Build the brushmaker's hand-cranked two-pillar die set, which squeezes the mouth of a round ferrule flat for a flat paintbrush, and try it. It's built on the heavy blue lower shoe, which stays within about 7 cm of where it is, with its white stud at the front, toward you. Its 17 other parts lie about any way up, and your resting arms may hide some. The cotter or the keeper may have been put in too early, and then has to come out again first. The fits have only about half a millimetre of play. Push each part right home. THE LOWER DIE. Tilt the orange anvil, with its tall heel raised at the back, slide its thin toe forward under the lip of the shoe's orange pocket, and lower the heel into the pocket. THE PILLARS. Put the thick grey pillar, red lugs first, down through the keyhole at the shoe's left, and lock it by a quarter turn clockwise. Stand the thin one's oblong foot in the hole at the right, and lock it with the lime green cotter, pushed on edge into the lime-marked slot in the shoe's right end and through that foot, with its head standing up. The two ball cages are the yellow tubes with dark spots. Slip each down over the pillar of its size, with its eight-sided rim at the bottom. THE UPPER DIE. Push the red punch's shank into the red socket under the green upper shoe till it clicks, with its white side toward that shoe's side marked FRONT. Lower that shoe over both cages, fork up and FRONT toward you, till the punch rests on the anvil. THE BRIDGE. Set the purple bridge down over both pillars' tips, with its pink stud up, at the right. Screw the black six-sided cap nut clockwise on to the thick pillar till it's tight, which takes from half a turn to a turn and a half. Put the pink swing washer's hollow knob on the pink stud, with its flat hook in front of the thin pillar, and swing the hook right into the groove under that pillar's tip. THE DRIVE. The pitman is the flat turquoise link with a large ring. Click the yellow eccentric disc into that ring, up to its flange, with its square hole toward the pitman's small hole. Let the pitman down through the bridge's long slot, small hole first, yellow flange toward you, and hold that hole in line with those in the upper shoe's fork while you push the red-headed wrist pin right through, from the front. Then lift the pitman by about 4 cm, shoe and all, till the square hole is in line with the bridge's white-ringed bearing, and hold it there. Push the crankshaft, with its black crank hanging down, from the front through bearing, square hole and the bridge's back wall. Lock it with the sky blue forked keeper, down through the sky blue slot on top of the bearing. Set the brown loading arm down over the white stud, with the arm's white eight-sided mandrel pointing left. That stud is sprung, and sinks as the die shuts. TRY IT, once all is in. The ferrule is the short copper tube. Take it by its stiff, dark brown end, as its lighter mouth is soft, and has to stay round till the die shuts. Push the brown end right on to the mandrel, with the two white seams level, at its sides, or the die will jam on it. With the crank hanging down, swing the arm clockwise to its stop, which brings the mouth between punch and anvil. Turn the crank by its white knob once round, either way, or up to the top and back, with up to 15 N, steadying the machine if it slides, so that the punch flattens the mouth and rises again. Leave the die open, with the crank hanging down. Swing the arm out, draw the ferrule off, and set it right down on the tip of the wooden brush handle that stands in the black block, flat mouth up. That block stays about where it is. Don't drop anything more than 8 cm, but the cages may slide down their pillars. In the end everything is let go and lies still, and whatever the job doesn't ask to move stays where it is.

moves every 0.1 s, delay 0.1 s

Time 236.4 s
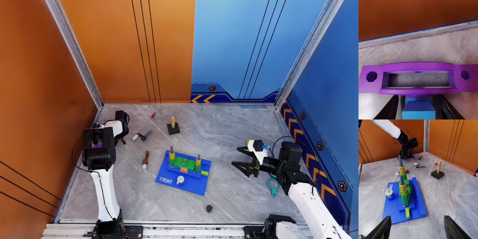C549 R556669345415525546547500588068 L396716394432572513520501598046

L500500499500500500463
L500500499500500500471
L500500499500499500471
L500500499500499500471
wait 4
L500493498499500500490
L500487496498500499490
L501477496
L502466497498501499490
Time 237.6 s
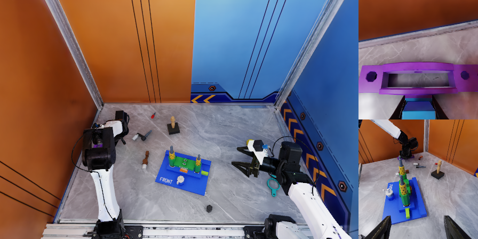C549 R556669345415525546547500588068 L396716394432572512519501598030

L516456502498506499490
L529447509500511499490
L548438515503518500490
L565434519504525499490
L575435516504528499490
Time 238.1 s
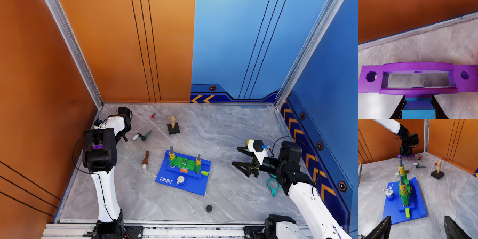C549 R556669345415525546547500588068 L401710393435575512525507597030

L576438511504529499490
L575442503503529499490
L575444498503530499490
L575446491503530500490
L575448485502531500490
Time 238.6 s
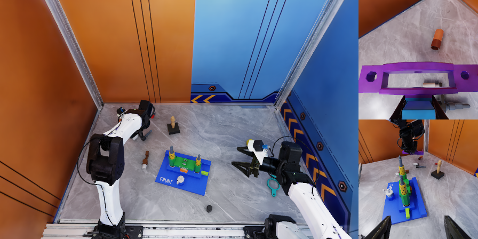C549 R556669345415525546547500588068 L436691396447576538561504579030

L574451478502531500490
L572453473502532500490
L569454467502532500490
L568455463503533500490
L565456458503533499490
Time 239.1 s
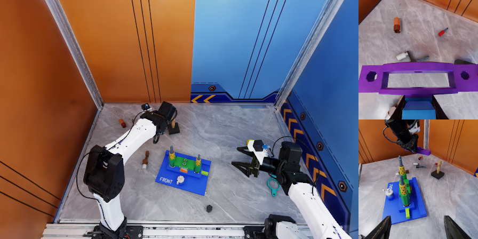C549 R556669345415525546547500588068 L466678386466576555588504548030

L563457453504534499490
L557459451504533499490
L552461449505532499490
L546465449505531498490
L541468449505530498490
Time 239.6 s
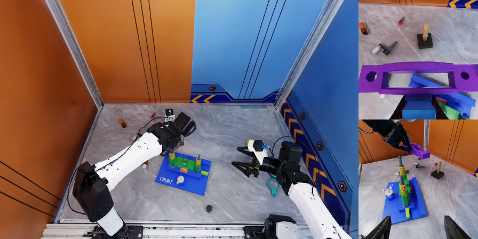C549 R556669345415525546547500588068 L489667369490576565599503512030

L536472452506528497490
L533475455507526495490
L523488468506519495490
L517497481506512493490
L510501493505507494490
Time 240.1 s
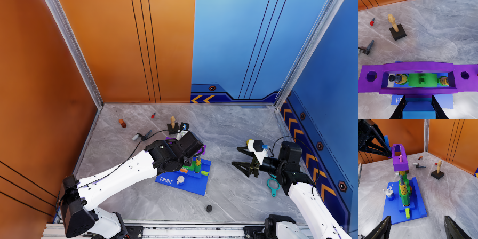C549 R556669345415525546547500588068 L502665348512575565597504477030

L507501498505504495490
L508490501506503493490
L507489500504503494490
L507489499503503494490
L507489499503503495490
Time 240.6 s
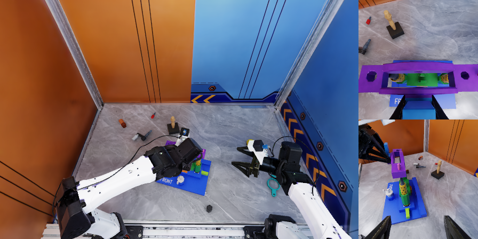C549 R556669345415525546547500588068 L502669347513574566597504475030

L507489499503503495490
L507489499503503495490
L507489499503503495490
L506489499502502496490
L504490500502501497490
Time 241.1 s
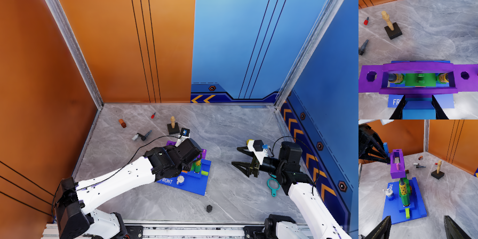C549 R556669345415525546547500588068 L503668347516574566596503474030

L502492501
L501493502
L501494502
L501494502
L501495502
L501496502
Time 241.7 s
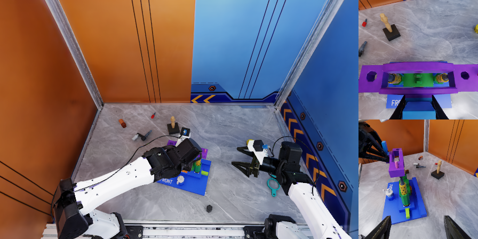C549 R556669345415525546547500588068 L504667347518573566596501473030

L500498501
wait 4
L499501501
L498502501500500500490
L498503501
L498504501
L499505500
L498506500
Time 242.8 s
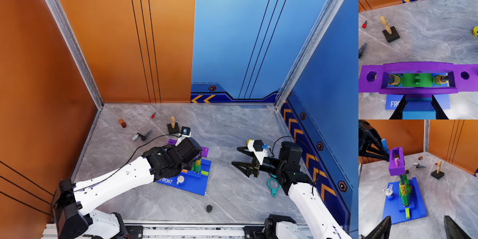C549 R556669345415525546547500588068 L505666347519572567596500473030

L498508499
L497509499
L497510499
L496509499
L497508499
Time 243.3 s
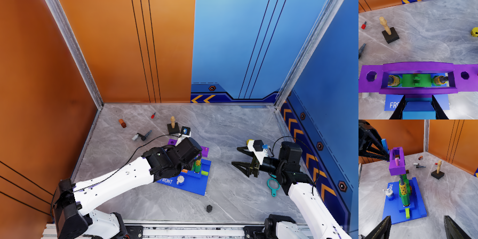C549 R556669345415525546547500588068 L505666347520571567596500472030

L497508499
L496508499
L497507499
L498504499
hold
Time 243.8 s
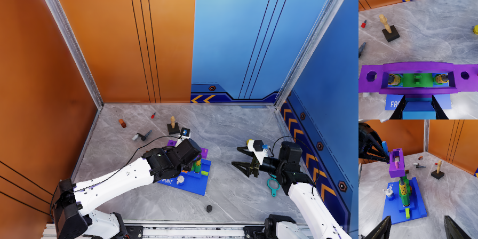C549 R556669345415525546547500588068 L504667347519572567596501472030

hold
hold
L499501500
L499501501
hold
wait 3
